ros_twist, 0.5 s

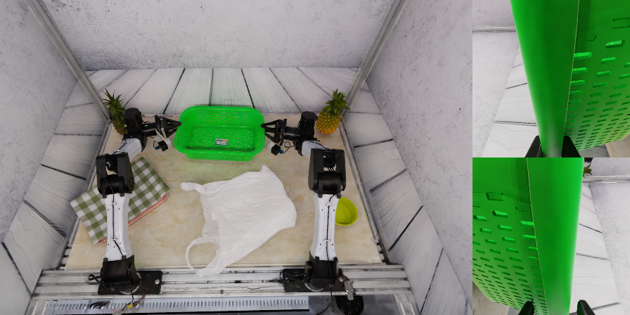R 573 -174 107, 33 94 -9, 5 8 100, 36. L 603 197 102, 23 -97 -4, -1 4 -100, 12. Camera -109 -49 923, 55 0 -83, -1 -100 0

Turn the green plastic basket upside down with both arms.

right_twist: {linear: {x: 0.000, y: 0.000, z: 0.000}, angular: {x: 0.00, y: 0.00, z: 0.00}}
right_gripper: {position: 0.021}
left_twist: {linear: {x: 0.000, y: 0.000, z: 0.000}, angular: {x: 0.00, y: 0.00, z: 0.00}}
left_gripper: {position: 0.007}
